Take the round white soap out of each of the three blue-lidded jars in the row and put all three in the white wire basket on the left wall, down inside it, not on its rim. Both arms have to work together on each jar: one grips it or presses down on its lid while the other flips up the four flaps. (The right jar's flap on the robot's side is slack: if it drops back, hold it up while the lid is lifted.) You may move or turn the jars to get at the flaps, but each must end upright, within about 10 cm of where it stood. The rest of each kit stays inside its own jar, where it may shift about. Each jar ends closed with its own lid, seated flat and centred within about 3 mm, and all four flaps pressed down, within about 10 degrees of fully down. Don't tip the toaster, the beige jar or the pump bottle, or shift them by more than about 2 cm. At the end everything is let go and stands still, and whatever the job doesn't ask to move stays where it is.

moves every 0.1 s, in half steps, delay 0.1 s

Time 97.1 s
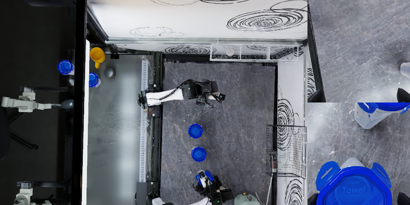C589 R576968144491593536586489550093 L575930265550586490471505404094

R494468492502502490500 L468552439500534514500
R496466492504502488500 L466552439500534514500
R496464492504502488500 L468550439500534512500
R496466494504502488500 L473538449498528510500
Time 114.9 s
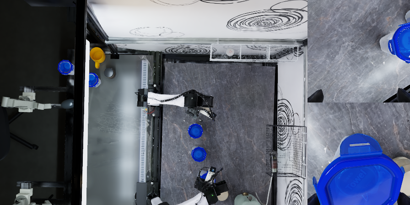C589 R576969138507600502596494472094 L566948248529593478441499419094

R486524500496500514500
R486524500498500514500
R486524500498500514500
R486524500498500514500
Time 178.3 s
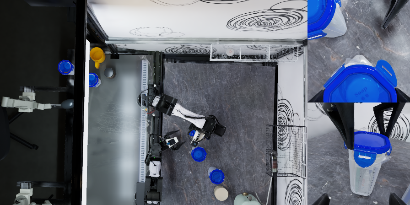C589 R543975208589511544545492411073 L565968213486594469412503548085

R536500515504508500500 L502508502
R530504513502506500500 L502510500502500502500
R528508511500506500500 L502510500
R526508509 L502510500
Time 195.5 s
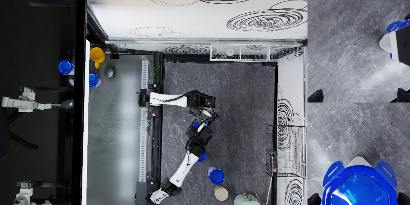C589 R565968215516594530588500453093 L569948248530593479441501419094

R500506498
R500506498
R500506498
R500506498
R500504498
hold
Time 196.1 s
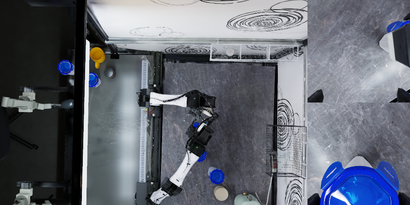C589 R565970215516594529588500453093 L569948248530593479441500419094

hold
hold
R500498500498500500495
R500496498498500500495
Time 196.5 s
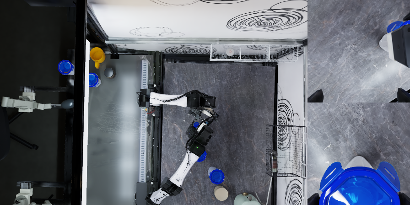C589 R565970215516594530588500453093 L569948248530593479441500419094

R500496498500500500494
R500496500500500500494
R500496500500500500494
R500496500500500500494
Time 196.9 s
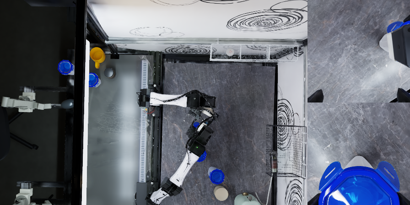C589 R565970215516594529588500453086 L569948248530593479441500419094

R500496500500500500495
R502498500500500500495
R500498500500500500507
hold
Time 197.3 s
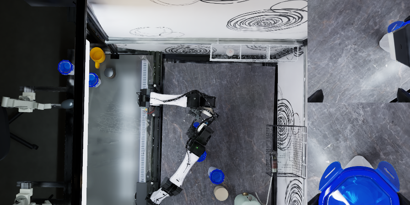C589 R565969215516594530588500453086 L569948248530593479441500419094

R500496500
R500494500502500498500
R500490500
R500488500
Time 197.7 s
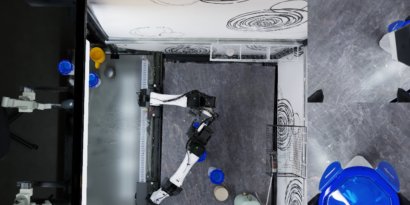C589 R565969215516594530588500453086 L569948248530593479441500419094

R500478498504500496500
R498470498506500496500
R498462498508500494500
R498450496510500494500
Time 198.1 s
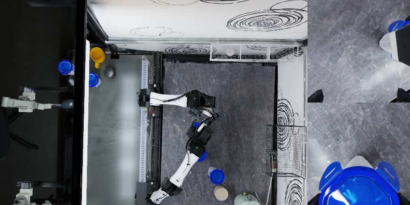C589 R565968215516594530588500453086 L569948248530593479441500419094

R498440496512500492500
R496432494514500490500
R492432486514500492500
R489438480512500492500
R487454476506502496500
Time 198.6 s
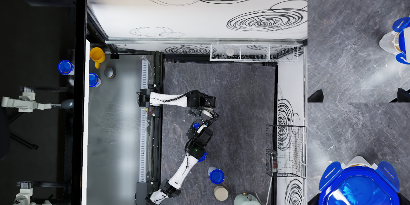C589 R565963214518593533588500453086 L569948248530593479441500419094

R487470478
R487480478
R485484474
R491478480
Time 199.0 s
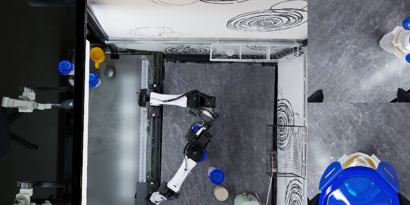C589 R563961211518593533588500453086 L569948248530593479441500419094

R494472484506502496500
R494472486506502496500
R496476488504502496500
R496478490
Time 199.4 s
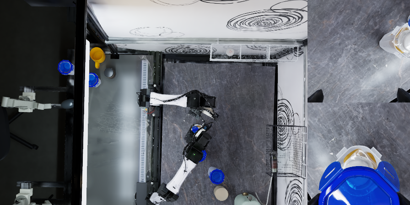C589 R562961209517593532588500453086 L569948248530593479441500419094

R498478492506502496500
R498478492506500496500
R498478494506500496500
R498476496506502496500
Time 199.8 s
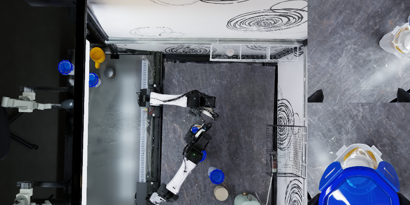C589 R562961209517593532588500452086 L569948248530593479441500419094

R498478498506500496500
R500486500
hold
R500504502
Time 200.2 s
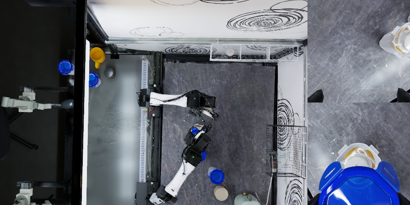C589 R561957208519592534588500452086 L569948248530593479441500419094

R500506500
R500506500
R500504500
hold
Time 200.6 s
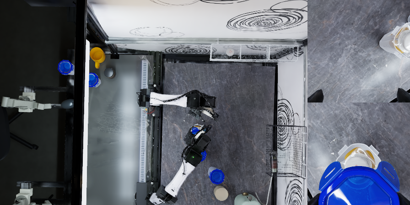C589 R561957208519592535588500452086 L569948248530593479441500419094

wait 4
R502500494500502500504
R502496486
R503484462500508500500 L498502494
R506468440504512498500 L498504488
R508454422506516496500 L495506476500500502496
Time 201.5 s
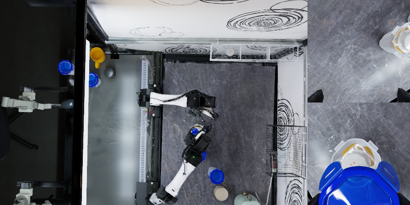C589 R561959205518593532587500451086 L569948248529593479441500419094

R508450414508518494500 L495508468500498502500
R508460430508516496500 L497506470
R506472430504516498500 L497510466502492500486
R508480428504518498500 L497510460502490498486
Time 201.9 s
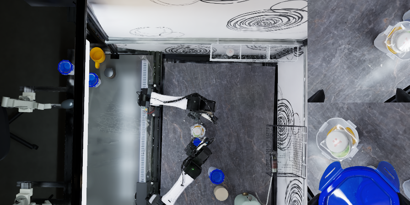C589 R563953192523592533583499444086 L567950243526594479441498420088

R506484428502518498500 L497510456502490498493
R506478422504518498500 L497512450502488496484
R508472422504518496500 L497514444502484496484
R506478432504516498500 L497512448502486496491
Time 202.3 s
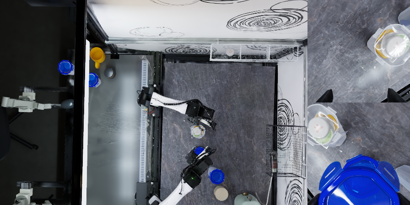C589 R564951180526591531578499437086 L565954235524595481442498419066

R503484450502512500500 L497512450500484496490
R497490466500508500500 L501512454500482496490
R495498472 L501514456500484496495
R493500476 L503512464500486496500
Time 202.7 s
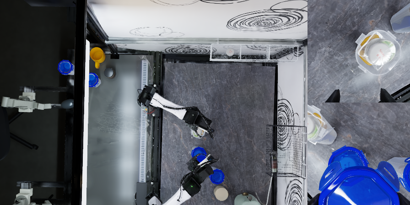C589 R565948172530590531573499432086 L561957225523596482445498417053

R496496484 L505508472500488496500
R494496490 L505506476500488496500
R494496492 L505506478500490496500
R494498494 L503506478500492496500
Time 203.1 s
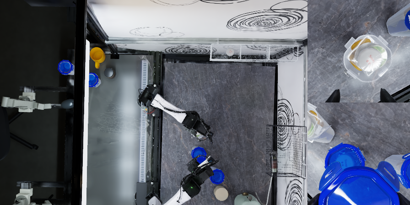C589 R566948170530590530572499431086 L561959222523596483448497415053

R494496494 L504506482500494496500
R494496494 L506504484500494496500
R496496496 L506504486500494496500
R498498498 L504504484502494496500
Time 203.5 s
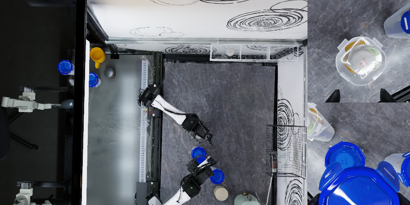C589 R565948169530591530572499431086 L560960219523596483450497414053

L506502488502496494500
L506500492502498494500
L508500498500498494500
L508498498
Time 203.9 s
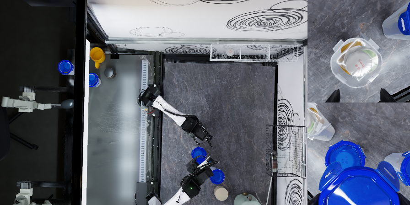C589 R565948169530591530572499431086 L559960218523596484450497413053

L508498498
L508496496
L508496498
L504496500
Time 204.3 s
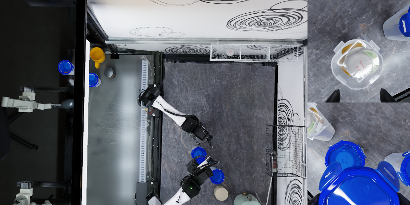C589 R565948169530591530572499431086 L560961217524596484451498413053

hold
hold
hold
hold
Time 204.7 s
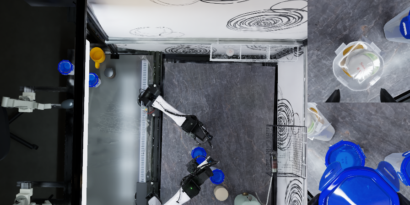C589 R565948169530591530572499431086 L561960217525595484451498413053

L502500498500498502500
L504504496
L510508494502494504500
L516514490504490506500
L522518485504488508500
L526514483502488506500
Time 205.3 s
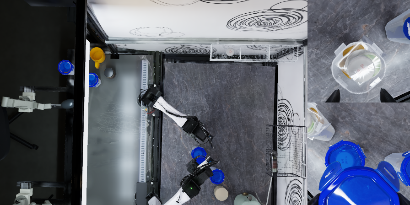C589 R565948169530591530572499431086 L561963217522597487454499411053

L526510485502488504500
L526508485502488504500
L520508487502490504500
L516510490502494504500
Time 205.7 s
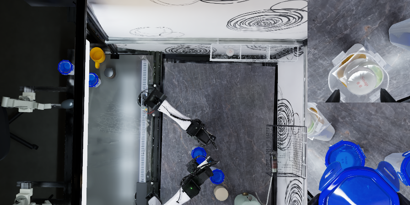C589 R565948169530591530572499431086 L564966215520597490459499409053

L510510494502496504500
L508510496502498504500
L508510496
L508510496504500504500
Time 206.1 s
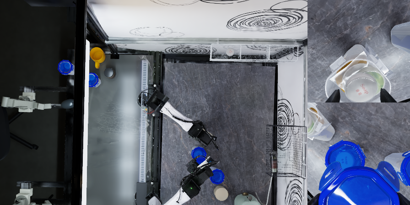C589 R565948169530591530572499431086 L565968215518598491460499408053

L506512498504500504500
L504512498504500506500
L504510498504500506500
L504510498
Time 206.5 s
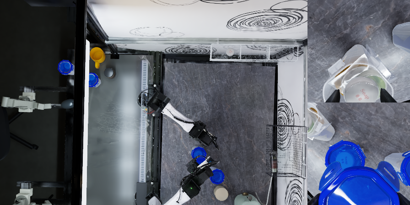C589 R565948169530591530572499431086 L565969215517598492460500408053

L504508498
L504504498
L504504498
L504504498
L502504498
L502504500
L502504500
hold
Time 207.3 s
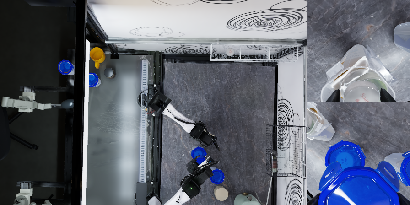C589 R565948169530591530572499431086 L565971215516598493460500408053

hold
hold
hold
hold
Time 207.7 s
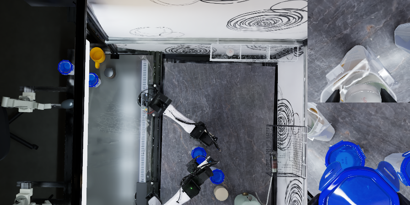C589 R565948169530591530572499431086 L565971214516599494460501408053

hold
L498498500500500502495
L500498498500500502495
L500498498500500502494
L500500498500500500494
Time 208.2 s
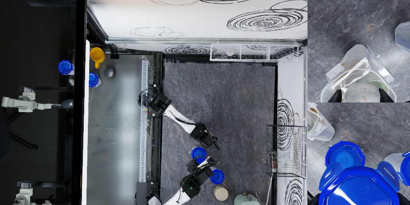C589 R565948169530591530572499431086 L565971214515599495460501408047

L498500500500500500494
L500500500500500500494
L500500500500500500494
L500500500500500500494
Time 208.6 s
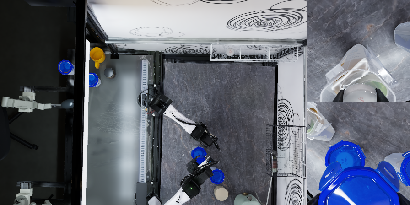C589 R565948169530591530572499431086 L565971214515599494460501408040

L500500500500500500495
L500500500500500500495
L500500500500500500507
hold
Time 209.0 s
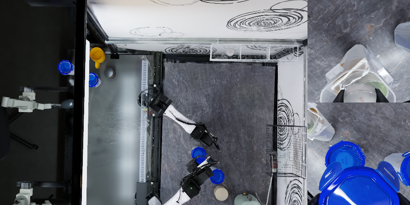C589 R565948169530591530572499431086 L565971214515599494460501408039

hold
hold
L500498500498500500504
hold
L500494500498500498500
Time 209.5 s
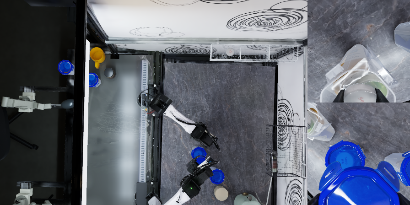C589 R565948169530591530572499431086 L565971214515599494460501408039

L500490500
L500486500498500494500
L500480500496500494500
L500472500494500490500
L500466500492500488500
L502456500490500486500
L502452500490500486500
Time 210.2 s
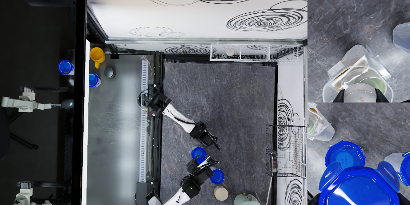C589 R565948169530591530572499431086 L565969214517598493460500408039

L502448498488500484500
L502444498488500482500
L502448498488500484500
L504454498490500486500
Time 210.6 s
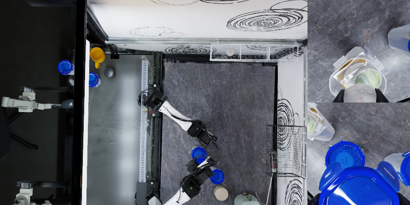C589 R565948169530591530572499431086 L565963214522597489460498408039

L504470498492500490500
L502480498494500492500
L502484500496500494500
L502484498496500494500
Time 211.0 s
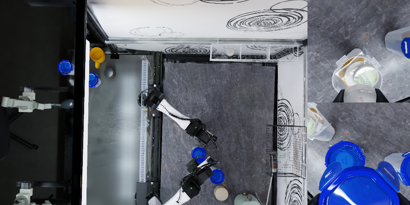C589 R565948169530591530572499431086 L565960214525596487460498408039

L502484500496500494500
L502484498496500494500
L502486500496500494500
L502490498
L504496498
L504500498
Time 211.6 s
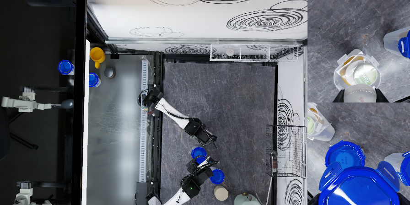C589 R565948169530591530572499431086 L565958214527595485460497408039

L504500498
hold
hold
hold
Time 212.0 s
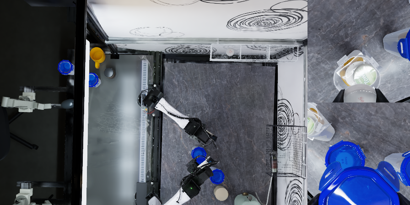C589 R565948169530591530572499431086 L566958214528595485460497408039

L502498506500498500500
L504492514500496498500
L507478530500492496500
L511464546500488492500
R498502512 L510448564502484490500
R495504524500496502500 L508438574502484488500
R495504526 L504452564504488492500
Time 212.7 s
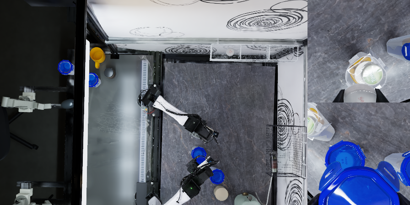C589 R565948169530591530572499431086 L568953220533593484467496406039

R495504544502492500500 L502456568508488492500
R494500560502488498500 L500458570508488492500
R494498572504486498500 L500454576508486492500
R494500576502486498500 L500446580508484488500
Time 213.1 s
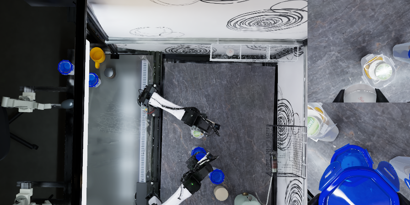C589 R564950175527592530575499434086 L569945229539591486474496403039

R494502574502486498500 L500442580508484488500
R492502574502486498500 L500444582508484488500
R493498554502490498500 L498462562508488494500
R493498554502490498500 L496464560508488494500
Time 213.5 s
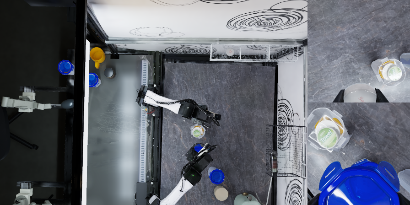C589 R563952186524592532580499441086 L571935240548587490484498401039

R493498558502490498500 L496460564508488492500
R492502570502488500500 L498450576508484490500
R491504556500490500500 L498458560508488490500
R491506548498490500500 L495458556506490490500
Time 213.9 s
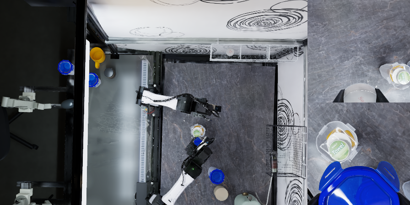C589 R563954196523591534584499446086 L571926251555584497494500400039

R489506544496492498500 L494460560506488492500
R487506548496490496500 L496450572506484490500
R487508536494492496500 L495460552506490492500
R489508526492494494500 L495464550506490492500
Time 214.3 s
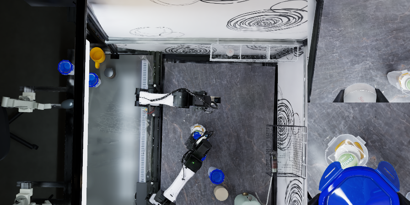C589 R563955203523591534586498449086 L571920260560580503503502400039

R493506522492496492500 L495466554506488492500
R491508524490494490500 L496454568504484488500
R490508518492496492500 L497462550504490490500
R492508512492496494500 L499464548504490492500
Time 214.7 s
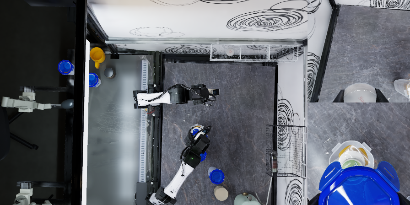C589 R562956206525591532587494451086 L570912270565575511513503401039

R494504508492498494500 L501464552504490492500
R496502510494498494500 L502456568504486490500
R492502510494496496500 L503468550504490492500
R490502506494498498500 L503470548504492492500
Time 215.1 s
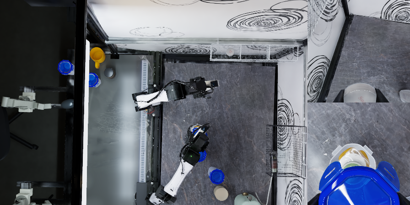C589 R562957208527591530587490451086 L569904280569570519523503403039

R492500504 L503468552504490492500
R492500502 L504456568506484488500
R492500500 L504456566506486488500
R492500500 L505464556506490490500
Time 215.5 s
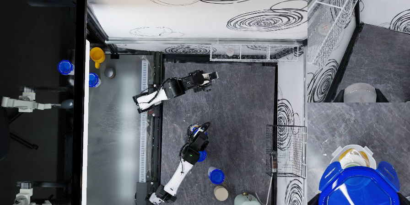C589 R562957208528591530587489451086 L568897289572564527532504405039

R492500502 L507472548504492492500
R494500500 L509480536504496494500
L509484532502498494500
L509486528504498496500
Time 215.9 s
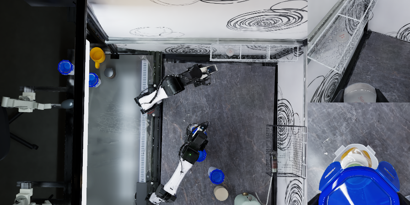C589 R561957209527592529587489452086 L568892296573560533538503408039

L509486526504498496500
L511488522
L511490522502498496500
L511494520
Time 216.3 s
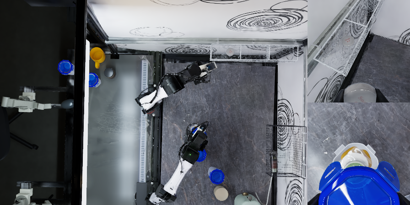C589 R561957208527592528587489452086 L567889299574557535541503409039

L508496518
L509494522502498498500
L508496518
L510502512
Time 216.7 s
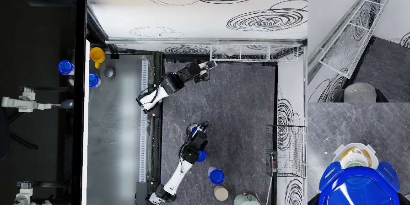C589 R561957208527592528587489452086 L567888301574556537543503410039

L510502510
L510504510
L510504510
L510504510
L508504510
